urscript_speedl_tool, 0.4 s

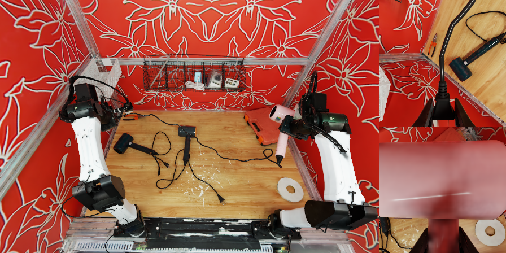R 401 567 467, 4 82 57, 91 21 -36, 33. L -336 550 517, -1 78 62, 40 58 -71, 27. Camera 889, 0 76 65, 100 1 0

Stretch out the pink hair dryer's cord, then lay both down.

speedl(in_tool([0.000, -0.002, 0.001, -0.01, 0.00, 0.00]), a=5) # right
rq_move(255) # right
speedl(in_tool([-0.002, -0.001, 0.002, 0.00, -0.01, 0.00]), a=5) # left
rq_move(255) # left
